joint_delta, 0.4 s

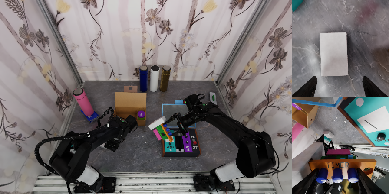R joints 20 87 64 -54 -52 71, 233 -76 174, -15 79 -59, -74 -48 -46, 66. L joints -35 87 50 -61 -24 -109, 215 243 62, 16 41 -90, 95 -32 2, 78. Camera -116 62 882, 62 -2 -78, -1 -100 1

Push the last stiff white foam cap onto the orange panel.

R500500500501500500489 L508506510460474481501
